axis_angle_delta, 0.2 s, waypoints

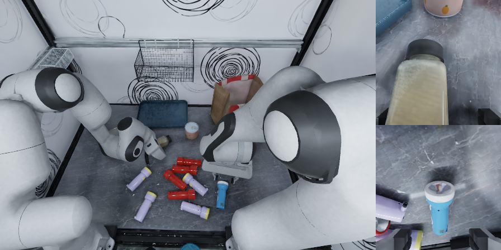R 225 -222 101, -44 7 -90, -21 -98 3, 57. L 440 85 20, 20 -37 -91, -85 -52 2, 76. Camera -112 -72 878, 63 1 -78, 1 -100 0

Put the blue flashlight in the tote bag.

right position: 0.2 0.0 0.2; rotation: 0.91 0.39 0.13 0.3; gripper: 5.8
left position: 0.2 -0.2 0.4; rotation: -0.62 -0.78 -0.09 1.2; gripper: 7.8
